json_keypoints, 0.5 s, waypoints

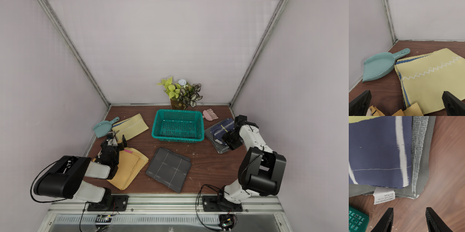R 304 -395 82, 13 3 -99, -86 -49 -13, 44. L 347 343 97, 93 31 -18, 29 -95 -12, 96. Camera -54 -64 798, 65 1 -76, 0 -100 -1
{"right": {"points": [288.7, -398.6, 200.9, 332.1, -379.2, 86.1, 276.6, -410.4, 77.8]}, "left": {"points": [235.4, 305.9, 119.5, 364.4, 288.2, 90.8, 330.1, 398.5, 104.2]}}

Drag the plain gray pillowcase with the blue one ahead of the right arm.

{"right": {"points": [280.4, -392.5, 202.9, 322.2, -369.2, 88.1, 264.7, -398.8, 79.8]}, "left": {"points": [235.4, 305.9, 119.5, 364.5, 288.3, 90.9, 330.2, 398.5, 104.3]}}
